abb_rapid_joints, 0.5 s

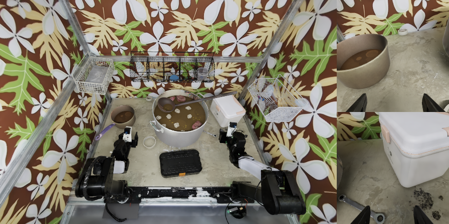R joints -2 71 18 32 3 3, 353 -309 115, 92 -5 -39, -6 -100 -3, 54. L joints 2 81 8 61 3 8, 341 302 102, 97 -4 -25, -8 -99 -13, 70. Camera -107 60 890, 62 0 -78, 0 -100 0
T_ROB_R: MoveAbsJ [-1.5,71.2,17.6,31.6,3.1,3.0], vmax, fine, tool0;
T_ROB_R: g_MoveTo 54.3;
T_ROB_L: MoveAbsJ [1.5,81.5,7.5,60.5,3.1,8.3], vmax, fine, tool0;
T_ROB_L: g_MoveTo 69.9;

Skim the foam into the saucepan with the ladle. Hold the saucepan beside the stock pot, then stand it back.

T_ROB_R: MoveAbsJ [0.5,68.4,56.0,-31.8,-10.0,29.2], vmax, fine, tool0;
T_ROB_R: g_MoveTo 50.4;
T_ROB_L: MoveAbsJ [25.1,75.2,8.6,55.6,25.4,60.3], vmax, fine, tool0;
T_ROB_L: g_MoveTo 69.5;
